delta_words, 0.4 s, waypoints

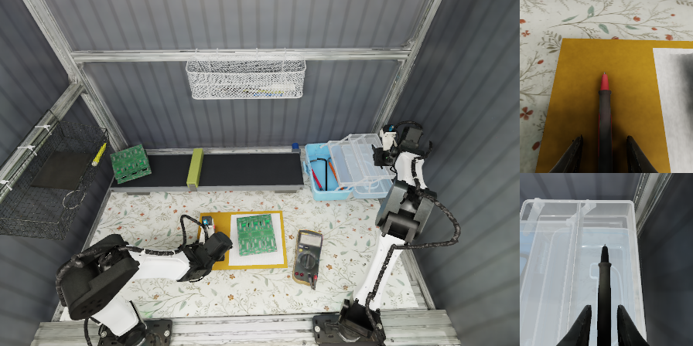R 463 758 699, -2 71 70, 100 0 3, 21. L -179 870 389, -4 71 70, 100 0 6, 37. Camera 891, -1 78 63, 100 1 0

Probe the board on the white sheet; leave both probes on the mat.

R up 3 tipaway 0 close 21 L right 0 close 37
